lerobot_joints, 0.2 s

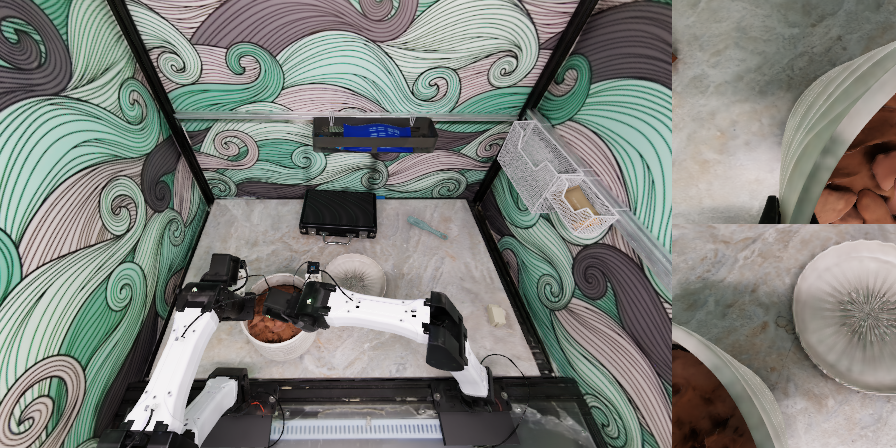R joints 74 123 111 -70 30 73, 200 106 143, 52 0 -85, -1 -100 -1, 11. L joints -2 54 48 -66 0 -2, 191 298 146, 31 -1 -95, 0 -100 1, 9. Camera -131 60 885, 64 -2 -77, -1 -100 1
{"right_j1.pos": 74.4, "right_j2.pos": 123.0, "right_j3.pos": 111.1, "right_j4.pos": -69.5, "right_j5.pos": 29.7, "right_j6.pos": 73.2, "right_grip.pos": 12, "left_j1.pos": -2.0, "left_j2.pos": 54.3, "left_j3.pos": 48.0, "left_j4.pos": -65.7, "left_j5.pos": -0.1, "left_j6.pos": -2.3, "left_grip.pos": 10}

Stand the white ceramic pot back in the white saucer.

{"right_j1.pos": 74.7, "right_j2.pos": 123.7, "right_j3.pos": 112.4, "right_j4.pos": -70.6, "right_j5.pos": 29.8, "right_j6.pos": 72.2, "right_grip.pos": 0, "left_j1.pos": -2.2, "left_j2.pos": 54.2, "left_j3.pos": 48.4, "left_j4.pos": -65.2, "left_j5.pos": -0.7, "left_j6.pos": -2.3, "left_grip.pos": 0}
